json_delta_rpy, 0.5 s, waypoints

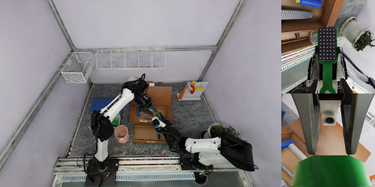R 256 -69 188, 95 31 -5, 27 -74 61, 33. L 257 -32 237, -32 -68 -66, 28 -74 62, 30. Camera -115 52 888, 63 0 -77, -1 -100 -1

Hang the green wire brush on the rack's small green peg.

{"right": {"position": {"x": 0.0, "y": -0.1, "z": -0.1}, "rotation": {"roll": -0.1, "pitch": 0.1, "yaw": 0.0}, "grip": 0.00}, "left": {"position": {"x": 3.2, "y": 5.7, "z": 3.6}, "rotation": {"roll": -0.3, "pitch": 0.0, "yaw": -1.0}}}
